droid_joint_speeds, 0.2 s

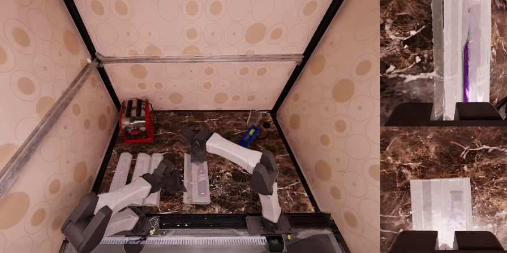R joints 52 117 107 -69 12 53, 255 20 117, 28 1 -96, -4 -100 -2, 0. L joints -36 68 25 -11 21 -47, 147 86 39, 24 -62 -75, -1 -77 63, 3. Camera -125 62 876, 64 -1 -77, -1 -100 0

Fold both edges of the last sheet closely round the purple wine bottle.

[0.05, 0.19, 0.01, 0.20, 0.00, 0.06, 0.98, 0.00, 0.00, 0.00, 0.00, 0.00, 0.00, 1.00]
